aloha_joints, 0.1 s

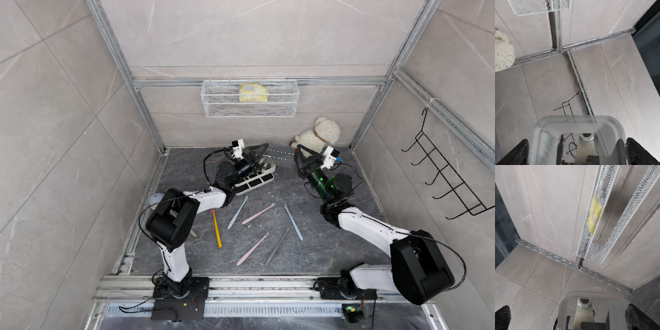R joints 22 76 37 57 -10 76, 375 -126 348, 81 50 30, 40 -11 -91, 94. L joints -30 104 57 66 24 -85, 410 -10 321, 55 -78 30, -34 12 93, 73. Camera -135 56 877, 65 1 -76, 0 -100 -1
[-0.525, 1.821, 0.996, 1.153, 0.411, -1.490, 0.77, 0.378, 1.321, 0.640, 0.988, -0.175, 1.319, 0.99]

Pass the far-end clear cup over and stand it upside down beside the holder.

[-0.519, 1.821, 0.998, 1.156, 0.381, -1.488, 0.34, 0.346, 1.306, 0.594, 0.951, -0.236, 1.326, 1.00]
